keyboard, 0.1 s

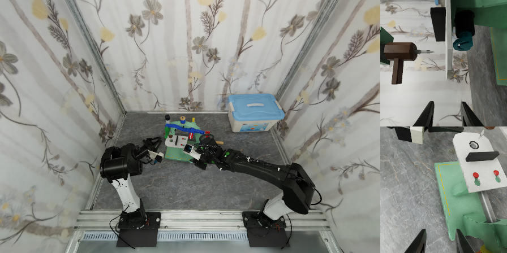R 16 744 392, -60 71 38, 35 -20 92, 34. L -184 769 519, 74 1 67, -1 100 0, 32. Camera 897, 0 78 63, 100 0 0

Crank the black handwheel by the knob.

R> d15 r4 s1 i1 j2 x1
